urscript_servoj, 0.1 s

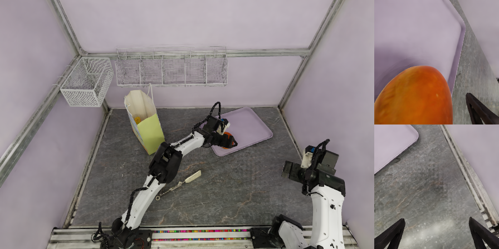R joints -30 50 45 -51 -4 -7, 212 -411 151, 52 -21 -83, -38 -93 0, 96. L joints -41 149 125 -20 29 -22, 443 -178 41, 15 -77 -62, -57 -58 58, 83. Camera -121 57 881, 64 -1 -77, -2 -100 0
servoj([-0.5212, 0.8785, 0.7801, -0.8831, -0.0684, -0.1236]) # right
rq_move(2) # right
servoj([-0.7127, 2.6036, 2.1755, -0.3538, 0.5007, -0.3789]) # left
rq_move(36) # left

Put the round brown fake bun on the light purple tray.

servoj([-0.6462, 2.3390, 1.8989, -0.3780, 0.5336, -0.3157]) # left
rq_move(35) # left
